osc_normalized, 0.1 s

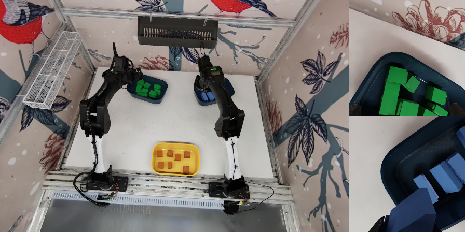R 536 -159 138, 39 1 -92, -22 -97 -11, 42. L 586 239 140, 67 -16 -73, 16 -92 35, 90. Camera -121 -16 978, 48 1 -88, 6 -100 2

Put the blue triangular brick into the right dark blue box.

[0.066, -0.039, -0.035, 0.047, -0.044, -0.061, 1.00, 0.000, 0.000, 0.000, 0.000, 0.000, 0.000, -1.00]
